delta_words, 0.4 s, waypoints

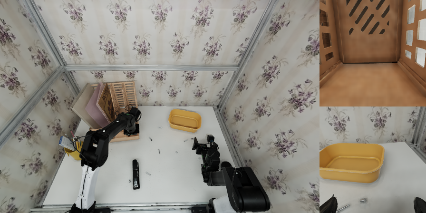R 282 764 432, 6 20 98, 100 6 -8, 88. L -174 842 521, -4 97 22, 99 1 12, 13. Camera 883, 1 73 68, 100 -2 0

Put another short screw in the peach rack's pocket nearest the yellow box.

R right 0 L left 1 up 23 near 12 tipnear 1 tipright 1 close 1
